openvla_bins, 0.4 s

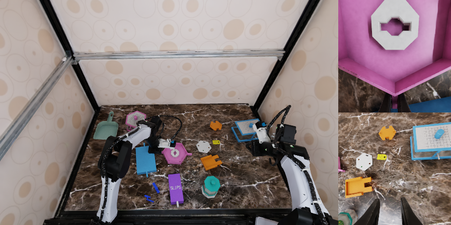R 389 158 812, -20 7 98, 98 -4 20, 31. L -55 228 987, 27 66 70, -8 74 -67, 8. Camera 907, -1 -67 -74

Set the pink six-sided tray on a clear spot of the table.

128 128 128 128 128 128 85 128 128 128 128 128 128 0
